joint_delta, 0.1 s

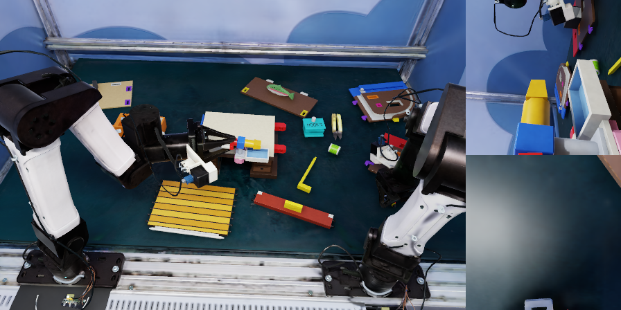R joints -24 82 41 -48 0 -42, 190 -390 18, -1 0 -100, 31 -95 0, 45. L joints -34 100 24 76 44 86, 243 -5 139, 19 -98 -3, -10 1 -99, 17. Camera -296 -34 686, 67 3 -74, 4 -100 0

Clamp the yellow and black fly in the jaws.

R501509501514497497501 L500500500500500500483
